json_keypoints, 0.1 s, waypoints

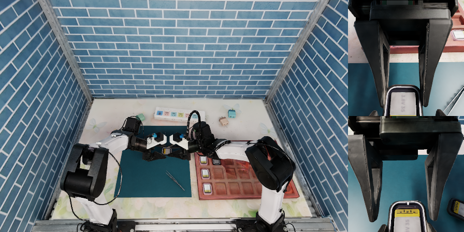R 309 64 104, 1 92 -38, 100 0 2, 36. L 306 96 106, 1 -86 -51, -100 0 0, 55. Camera -121 65 881, 64 -2 -77, -1 -100 2
{"right": {"points": [307.6, -47.1, 149.8, 281.2, 63.9, 103.4, 336.8, 63.6, 104.5]}, "left": {"points": [305.2, 200.0, 166.2, 268.3, 96.3, 105.5, 343.5, 96.7, 105.7]}}

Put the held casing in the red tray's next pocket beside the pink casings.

{"right": {"points": [305.9, -52.4, 149.5, 282.1, 58.3, 102.7, 331.2, 58.1, 103.0]}, "left": {"points": [303.4, 220.3, 170.7, 267.1, 116.5, 109.7, 342.8, 117.7, 109.5]}}
